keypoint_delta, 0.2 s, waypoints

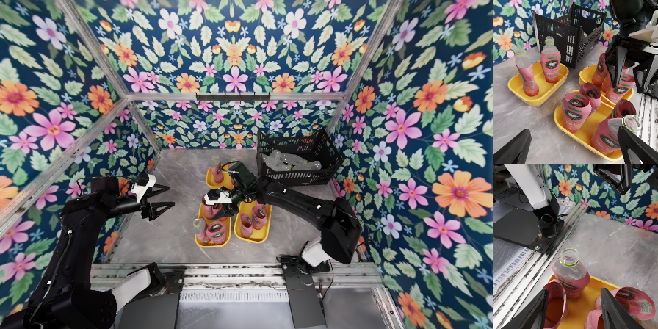R -132 570 234, -83 44 -35, -40 -3 91, 52. L -299 524 273, 80 38 46, 54 -13 -83, 83. Camera 803, 0 78 63, 100 0 0

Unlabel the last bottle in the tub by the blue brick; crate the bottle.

R487498495509497486500502491 L498488492503495495500500503
